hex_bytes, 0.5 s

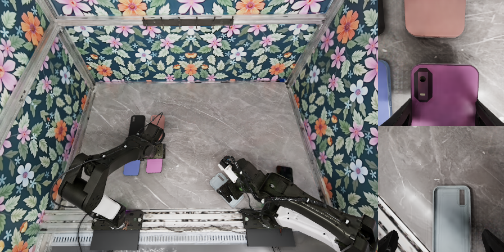R 149 872 244, -44 86 27, 73 17 66, 95. L -164 928 406, 7 95 32, 100 -7 0, 72. Camera 970, -1 86 51, 100 1 0

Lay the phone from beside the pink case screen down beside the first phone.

77580686874C7A57360047CF7F78818037F48156D1
